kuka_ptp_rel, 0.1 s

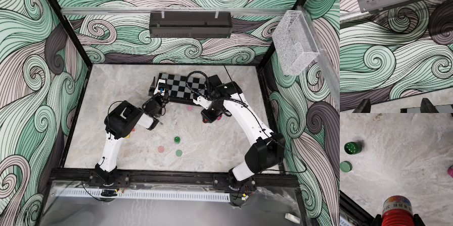R joints 23 91 84 -79 -9 -21, 259 -165 184, 2 17 -99, 69 -71 -11, 32. L joints -33 129 57 88 -30 23, 485 71 181, 97 -6 24, 0 -97 -25, 53. Camera -140 -16 995, 46 3 -89, 3 -100 -2

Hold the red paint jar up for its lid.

R: PTP_REL {A1 -3.33, A2 0.58, A3 0.85, A4 -1.11, A5 -0.74, A6 -3.53}
R: GRIP(0.0)
L: PTP_REL {A1 -3.34, A2 0.04, A3 0.09, A4 -0.06, A5 0.03, A6 -0.01}
L: GRIP(52.0)
